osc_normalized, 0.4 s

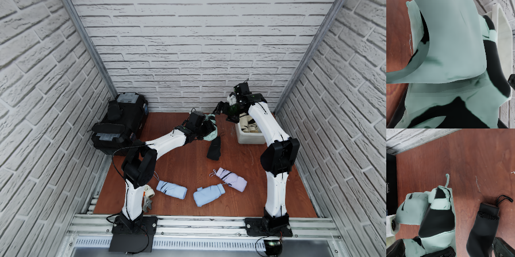R 501 -115 229, 37 49 -79, -3 -84 -54, 93. L 455 -59 163, 54 -60 -58, 9 -65 76, 64. Camera -94 29 861, 62 1 -78, 1 -100 -1

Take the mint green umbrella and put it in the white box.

[-0.004, 0.006, 0.014, 0.003, 0.005, -0.003, -0.99, 0.011, -0.018, 0.046, -0.027, -0.023, -0.004, 0.51]
